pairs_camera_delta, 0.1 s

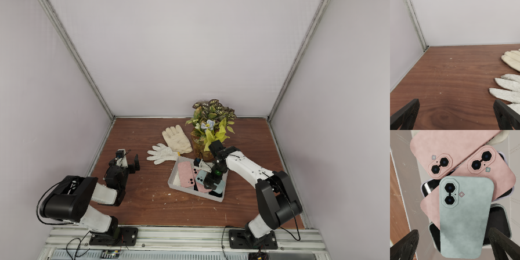R 75 249 838, -30 63 72, 40 -60 69, 88. L -368 148 903, -12 -60 79, 99 -3 13, 94. Camera 880, -2 -65 -76

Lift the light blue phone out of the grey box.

R: position x=+0 y=+1 z=+19 rotation rx=+2.1 ry=+2.8 rz=+1.0 grip=-1
